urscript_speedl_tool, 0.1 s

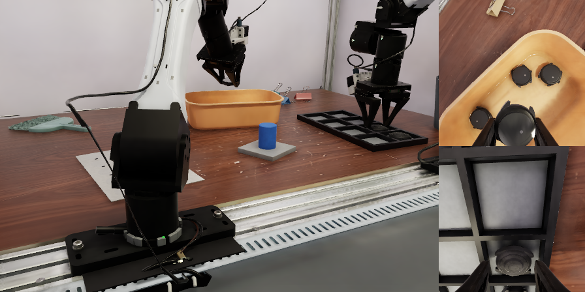R 364 238 898, -2 100 4, 94 1 33, 47. L 23 158 995, 24 84 49, 85 7 -53, 38. Camera 266, 0 32 95, 100 0 0

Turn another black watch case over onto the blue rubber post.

speedl(in_tool([0.000, 0.000, 0.000, 0.00, 0.00, 0.00]), a=5) # right
rq_move(131) # right
speedl(in_tool([0.016, -0.028, 0.017, 0.01, 0.00, -0.04]), a=5) # left
rq_move(169) # left
